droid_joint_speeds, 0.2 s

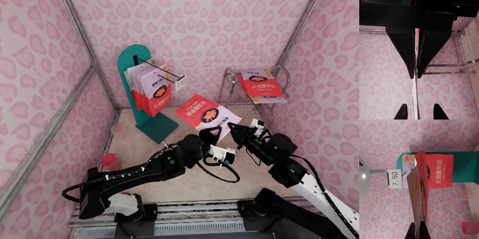R joints 37 39 44 -2 1 90, 239 -129 384, 80 59 4, 3 3 -100, 4. L joints -69 73 62 10 -22 89, 215 -72 380, 69 -72 -4, -4 2 -100, 29. Camera -145 95 870, 66 -2 -75, -3 -100 0

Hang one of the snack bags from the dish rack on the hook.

[0.00, 0.00, 0.00, 0.00, 0.00, 0.00, 1.00, 0.00, 0.01, 0.00, 0.01, -0.01, -0.01, 0.83]
